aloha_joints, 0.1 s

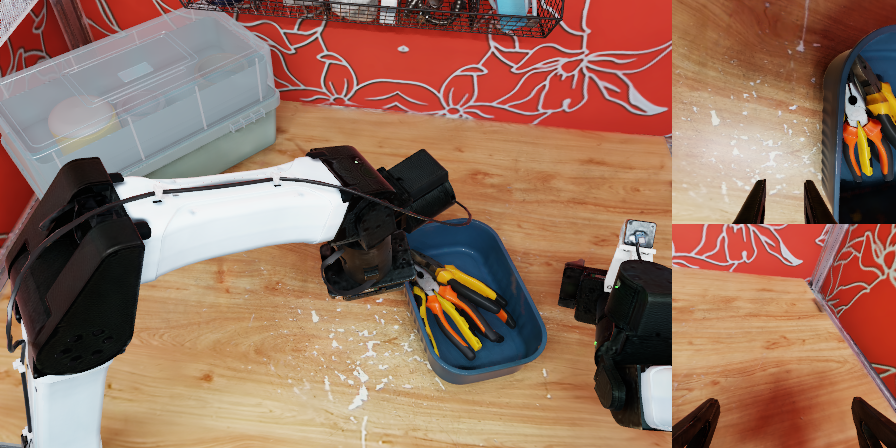R joints 5 83 16 44 22 -4, 356 -341 99, 88 -31 -37, -25 -95 21, 95. L joints -50 110 90 -56 -7 -67, 283 -1 110, 24 -8 -97, 29 -95 15, 28. Camera -109 1 724, 62 7 -78, 13 -99 1
[-0.876, 1.927, 1.571, -0.983, -0.127, -1.172, 0.29, 0.082, 1.450, 0.286, 0.760, 0.378, -0.075, 0.99]

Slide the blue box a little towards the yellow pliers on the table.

[-0.906, 2.001, 1.683, -1.022, -0.166, -1.229, 0.30, 0.082, 1.450, 0.286, 0.760, 0.378, -0.075, 0.99]
